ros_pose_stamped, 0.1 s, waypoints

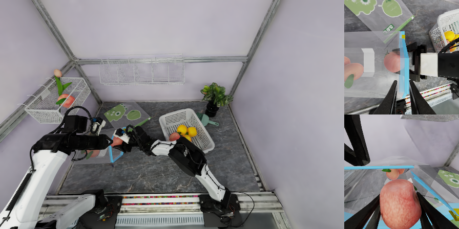R 289 259 133, 10 98 -19, 99 -10 -2, 66. L 245 263 215, 43 -26 -86, -8 -96 25, 21. Camera -52 -61 791, 64 -1 -77, -2 -100 0
right_pose: {position: {x: 0.2892, y: 0.2591, z: 0.1327}, orientation: {x: -0.575, y: -0.513, z: -0.469, w: 0.432}}
right_gripper: {position: 0.0656}
left_pose: {position: {x: 0.2454, y: 0.2628, z: 0.2154}, orientation: {x: 0.965, y: -0.011, z: 0.226, w: 0.132}}
left_gripper: {position: 0.0210}

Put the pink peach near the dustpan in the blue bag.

right_pose: {position: {x: 0.2883, y: 0.2581, z: 0.1379}, orientation: {x: -0.571, y: -0.511, z: -0.473, w: 0.436}}
right_gripper: {position: 0.0604}
left_pose: {position: {x: 0.2450, y: 0.2625, z: 0.2156}, orientation: {x: 0.964, y: -0.013, z: 0.230, w: 0.133}}
left_gripper: {position: 0.0160}
